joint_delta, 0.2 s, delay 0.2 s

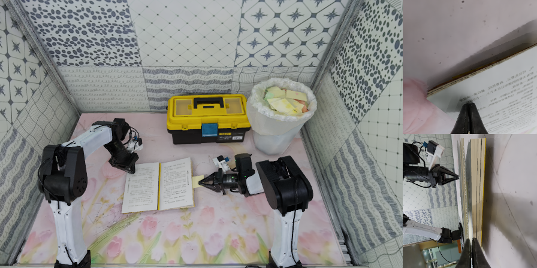R joints 12 116 43 31 -67 50, 326 -68 42, 8 96 -26, -2 -26 -97, 0. L joints -8 124 95 -65 12 14, 389 223 26, -12 -20 -97, -34 -91 23, 0. Camera -111 -64 884, 63 0 -78, 0 -100 0

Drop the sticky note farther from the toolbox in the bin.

R501504501509519515499 L494517495507499499500
